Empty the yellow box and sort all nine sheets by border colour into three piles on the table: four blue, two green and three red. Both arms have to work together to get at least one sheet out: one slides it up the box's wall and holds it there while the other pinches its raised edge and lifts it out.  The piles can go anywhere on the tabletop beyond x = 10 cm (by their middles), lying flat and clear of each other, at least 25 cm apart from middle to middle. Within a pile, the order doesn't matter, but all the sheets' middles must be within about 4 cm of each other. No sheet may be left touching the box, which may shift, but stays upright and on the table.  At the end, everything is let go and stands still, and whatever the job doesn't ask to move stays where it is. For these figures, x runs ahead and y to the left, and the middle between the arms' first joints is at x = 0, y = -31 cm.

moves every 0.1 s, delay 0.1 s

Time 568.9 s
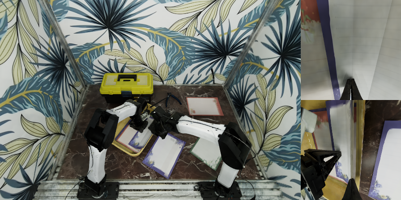C552 R504698350461589523577545454000 L488716358518598488584478451000

R507474496 L486463509504501509500
R514456492502500503500 L474467521508501510500
R519440489504500507500 L462474527509501512500
R526434482509500515500 L454486529509501512500
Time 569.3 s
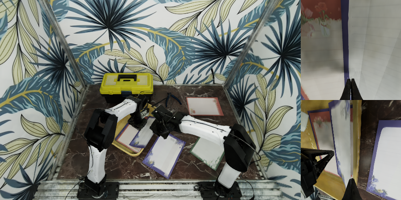C552 R506692348461589523576546454000 L484712360510599489585486450000

R531438474511499520500 L450494532509501512500
R532457460509498518500 L464503525508502508500
R525466457508497516500 L479510519506504504500
R516479458507498515500 L491515512504504502500
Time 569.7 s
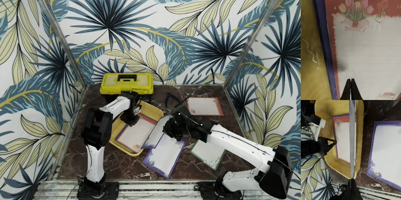C552 R519673339446577534566564460000 L471712367500600494587497451000

R511489459505498514500 L496516509503503501500
R504495475503499510500 L499511508503503500500
R498495492501501507500 L500507509503502500500
R493495503501502504500 L501504508503502499500
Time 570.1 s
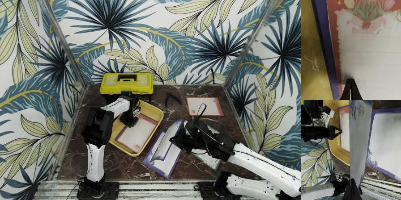C552 R524670327437568536559573466000 L469717368498600495586499450000

R493497503500502503500 L500503507
R495499502 L500503506
R495500502 L500503506
R496500501 L500503506
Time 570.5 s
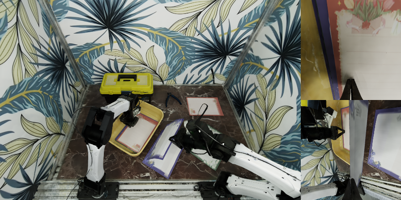C552 R524669327436567538557575466000 L469717368498600495586499450000

R497500501 L500503506
L500503506
L500503506
L500503506
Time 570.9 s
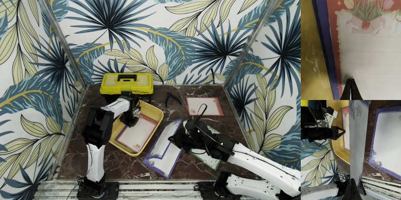C552 R523669328435566538556575465000 L469717368498600496586499449000

L500503505
L500503505
R498513501 L503503504
R495526502 L505502502
R498535501 L507502503
R500533500 L509502504501500499500
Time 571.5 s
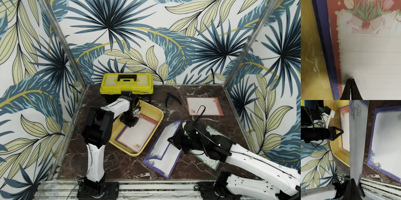C552 R522675328436567537557574464000 L469717368498600496586499449000

R506525497501500499500 L511502503500500498500
R511521495500500497500 L513502502
R519526491497500492500 L514503501499501496500
R526534487494499487500 L515503500499501496500
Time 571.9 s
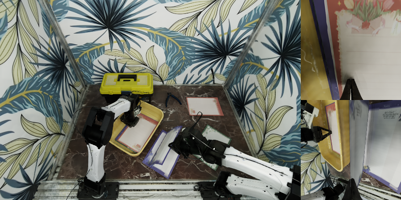C552 R525686326439571535560570462000 L470717368498600496586500449000

R532546483491499482500 L515504499498500495500
R537555480488499478500 L516504497498500494500
R534554483489499479500 L517504496497500494500
R530549486491499482500 L518505495497500494500
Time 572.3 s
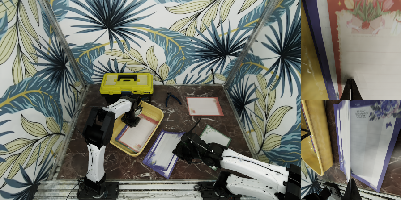C552 R532699321450582528570557457000 L472717368499600496586499450000

R521530491495499488526 L518505494497501494500
R513514496498499494526 L518506493497501494500
R506502500500499497538 L518506493496501494500
R505499500500499498521 L518507492496500494500
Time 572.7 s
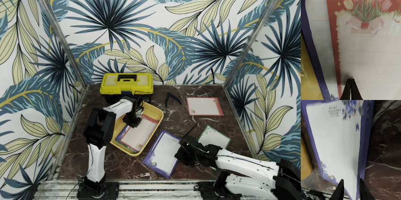C552 R537708318460589523576546454030 L475717367501600496586497449000

R507488499500500498511 L517506491496500494500
R508477498 L517506491495500494500
R502459503 L517506490495501494500
R496447508 L517506489495501494500
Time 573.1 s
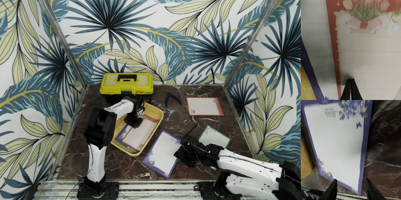C552 R538705318460589523576546454046 L477717366504600495586495450000

R485454519499500497500 L517506488495501494500
R478468525497500495500 L517507488495501494500
R470484534496500494500 L517507488494501494500
R464490540497499495500 L516507487494501494500
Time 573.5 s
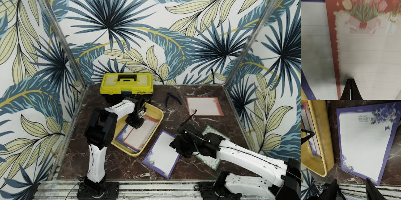C552 R529690326458587525574548454046 L480717365507600494586491450000

R459487544499499497500 L515507487494501495500
R455484547 L515507487495501495500
R460493541 L514507487495500495500
R468504534 L514507487495500496500
